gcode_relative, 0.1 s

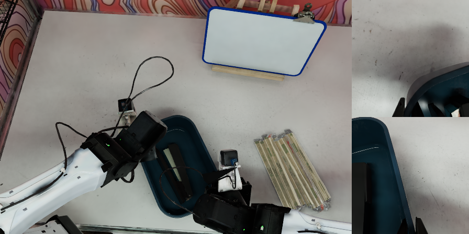R 178 -40 91, 73 21 -65, 19 -98 -9, 12. L 249 162 91, 49 0 -87, 20 -97 11, 9. Camera -14 58 838, 42 2 -91, 7 -100 1

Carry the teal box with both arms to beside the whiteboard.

T1 G91 G1 X13.3 Y6.1 Z1.3 A-0.4 B-0.2 C0.4 S0.0
T2 G91 G1 X12.4 Y6.7 Z0.8 A0.0 B-0.2 C0.4 S0.0
